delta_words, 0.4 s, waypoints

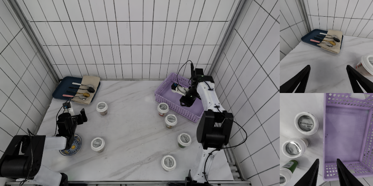R 258 750 553, -15 96 24, 58 -11 81, 44. L -388 793 513, -17 35 92, 98 -3 19, 92. Camera 889, 0 77 64, 100 0 0

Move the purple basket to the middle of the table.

R right 1 down 72 near 1 tipnear 1 cw 1 tipleft 1 open 1 L right 0
